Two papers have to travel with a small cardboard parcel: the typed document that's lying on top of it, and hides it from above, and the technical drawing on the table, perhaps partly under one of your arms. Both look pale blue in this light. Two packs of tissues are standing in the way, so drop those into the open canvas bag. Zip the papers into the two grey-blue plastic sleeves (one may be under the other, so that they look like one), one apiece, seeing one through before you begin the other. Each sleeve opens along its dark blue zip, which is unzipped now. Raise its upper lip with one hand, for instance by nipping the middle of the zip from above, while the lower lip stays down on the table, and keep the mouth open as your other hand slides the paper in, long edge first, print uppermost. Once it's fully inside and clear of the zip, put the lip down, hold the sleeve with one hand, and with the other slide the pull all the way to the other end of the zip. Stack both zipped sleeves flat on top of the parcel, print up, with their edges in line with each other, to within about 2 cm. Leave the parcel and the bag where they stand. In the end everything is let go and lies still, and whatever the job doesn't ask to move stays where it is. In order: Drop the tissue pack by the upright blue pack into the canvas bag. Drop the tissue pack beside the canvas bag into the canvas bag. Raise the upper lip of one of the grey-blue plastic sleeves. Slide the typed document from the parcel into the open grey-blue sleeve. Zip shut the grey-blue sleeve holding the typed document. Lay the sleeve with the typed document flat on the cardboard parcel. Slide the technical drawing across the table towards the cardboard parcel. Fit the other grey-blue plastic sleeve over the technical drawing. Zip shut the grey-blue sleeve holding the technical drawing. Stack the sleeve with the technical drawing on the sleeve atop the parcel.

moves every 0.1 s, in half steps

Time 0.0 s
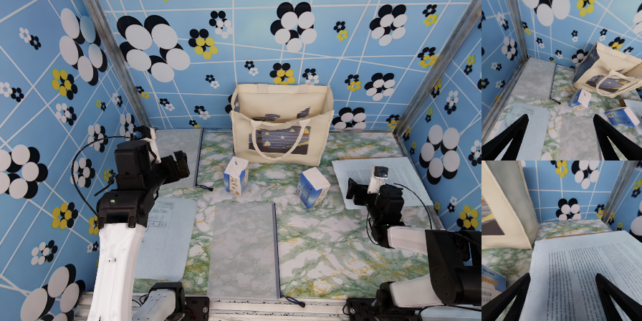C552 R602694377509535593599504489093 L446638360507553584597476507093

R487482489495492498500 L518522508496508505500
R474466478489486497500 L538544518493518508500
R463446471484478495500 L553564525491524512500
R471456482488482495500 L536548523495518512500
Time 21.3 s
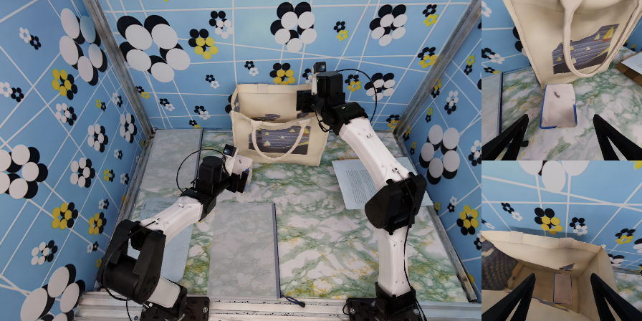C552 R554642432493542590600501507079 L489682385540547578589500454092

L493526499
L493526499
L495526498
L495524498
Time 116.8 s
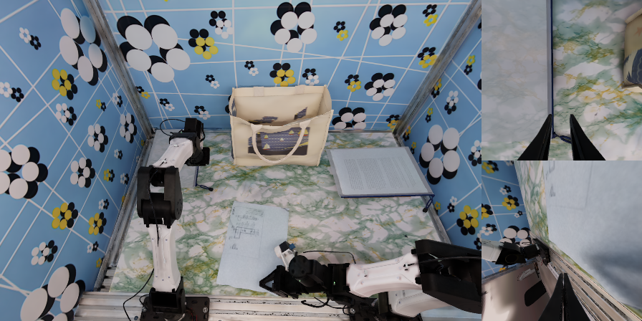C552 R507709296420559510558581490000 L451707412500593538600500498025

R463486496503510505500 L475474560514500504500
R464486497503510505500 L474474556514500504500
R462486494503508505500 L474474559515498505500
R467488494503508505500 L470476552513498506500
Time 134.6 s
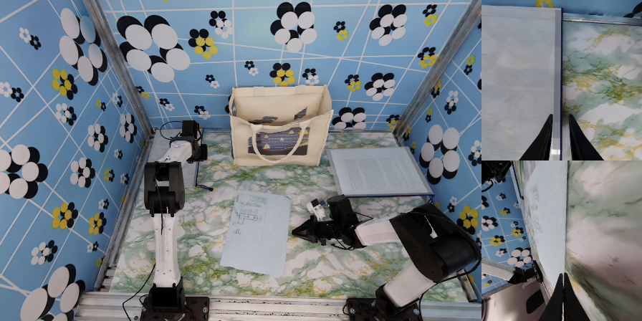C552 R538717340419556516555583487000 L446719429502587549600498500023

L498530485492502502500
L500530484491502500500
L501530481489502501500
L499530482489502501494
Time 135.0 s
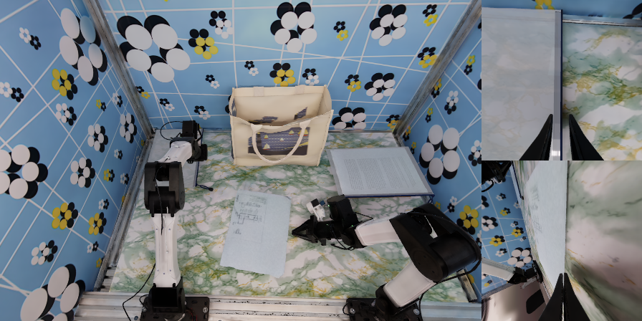C552 R538717340419556516555583487000 L446719429501587550600499499022

L501528481489500501494
L501528481489500501493
L502526483490500499500
L502526483490500499500
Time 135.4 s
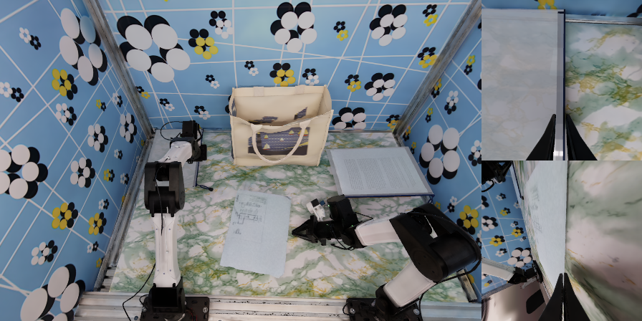C552 R538717340419556516555583487000 L445719429500587550600501500014

L503524485492500498500
L504522486492500498500
L504522486492500498500
L504522486492500498495
L504522486492500498495
L505522485492502498494
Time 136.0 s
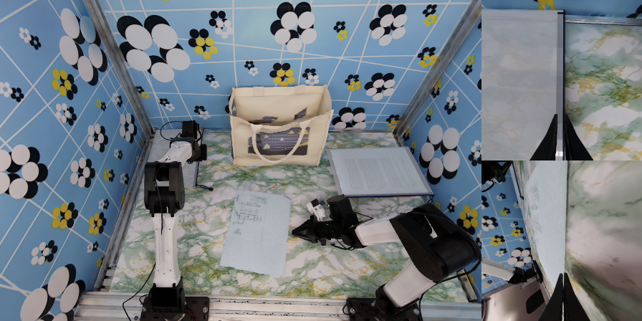C552 R538717340419556516555583487000 L446719429500586550600500499008

L503524485492500498495
L502524483490500499495
L502524483490500499500
L502524483490500499500
L502524483490500499500
L502516483490500499504
L502508483490500499500
L502496483490500499500
L502484483490500499500
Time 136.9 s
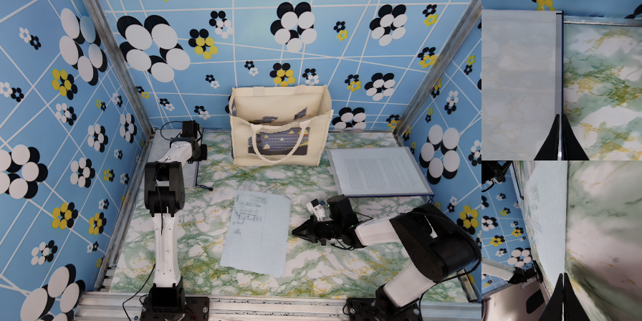C552 R538717340419556516555583487000 L446719429501586551600500499005

L504462482491500492500
L504442482491500484500
L505422488494500478500
L504402495499500473500
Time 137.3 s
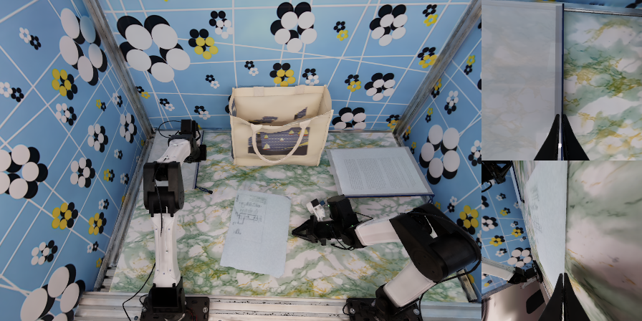C552 R538717340419556516555583487000 L446718425505590543600495498005

L505404504504500479500
L505412513512498484500
L507424517513498490500
L508428518516498491500
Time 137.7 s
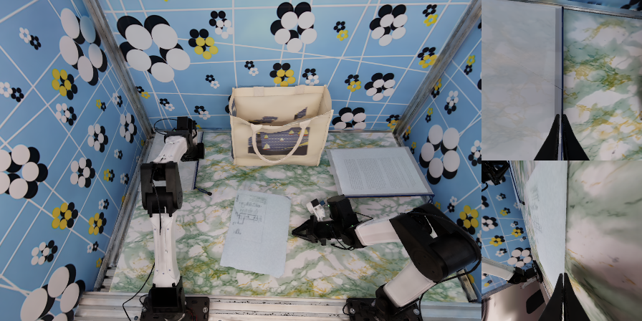C552 R538717340419556516555583487000 L446716424509591540600491498005

L507426521516498491500
L506426522516498491500
L506428522516498491500
L504436519515498494500
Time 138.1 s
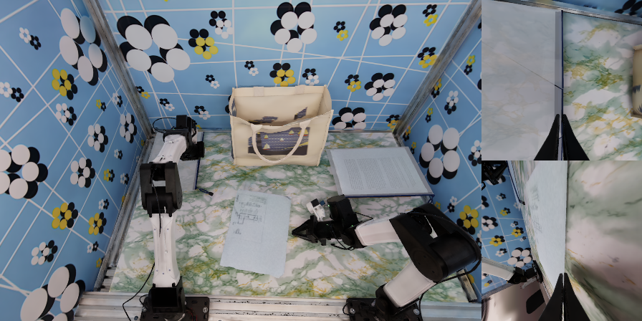C552 R538717340419556516555583487000 L447714424512591540599487499005

L499444519515498498500
L495454519515498503500
L492466518512500505500
L493482516510500506500
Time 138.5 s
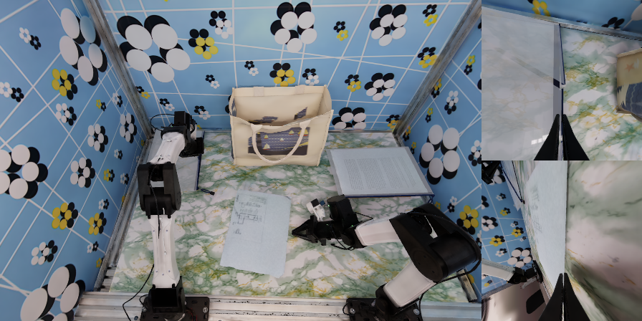C552 R538717340419556516555583487000 L448708425514589543599485499005

L492494514507500505500
L492502509503500505500
L494504506
L495504503
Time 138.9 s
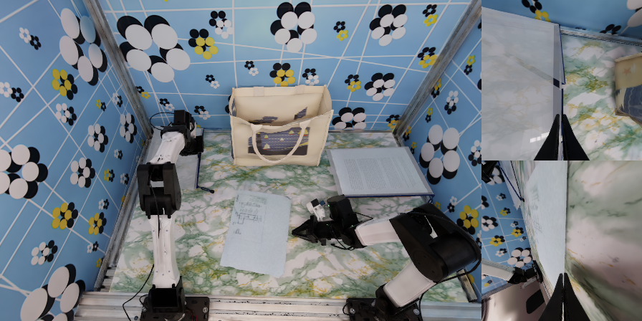C552 R538717340419556516555583487000 L447706426513588546599486499005

L497506502
L498508501
L500508500
L500508500
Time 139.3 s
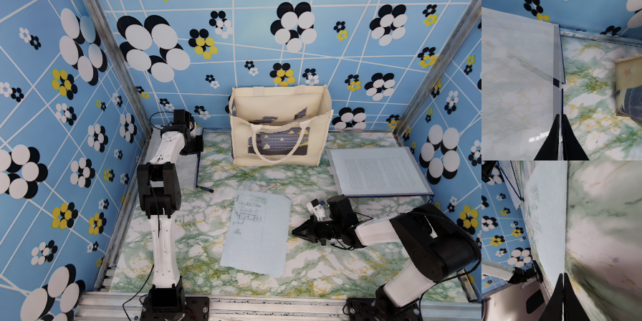C552 R538717340419556516555583487000 L447706427512588546599487499005

L501510497
L501510497
L501510497
L501510497
L506510474
L510510448
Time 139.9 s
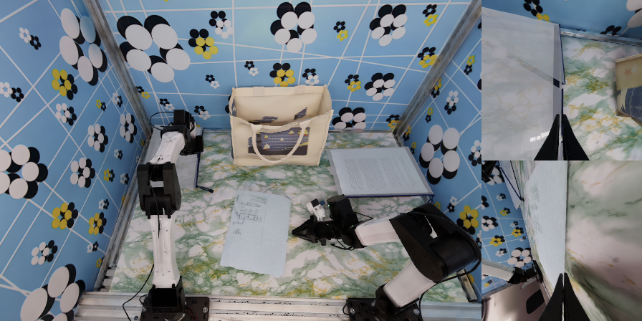C552 R538717340419556516555583487000 L447706427512588546599487498005

L515508420
L521484415502504499500
L521460424511506499500
L517456458513506499500
